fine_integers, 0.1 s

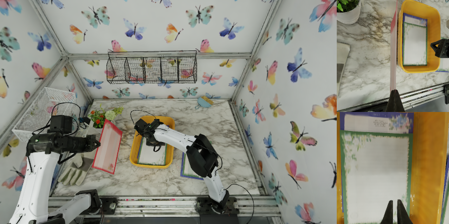R 307 -2 109, 34 -8 -94, -5 -100 7, 9. L 209 264 271, 42 -33 -84, -7 -94 33, 1. Camera -120 -65 901, 63 0 -77, -1 -100 -1
30662,-181,10852,30189,-630,5321,881,20918,26353,27058,27245,141,6205,57

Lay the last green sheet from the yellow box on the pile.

31356,1783,8144,30035,-897,5588,760,20917,26333,27065,27232,143,6202,0
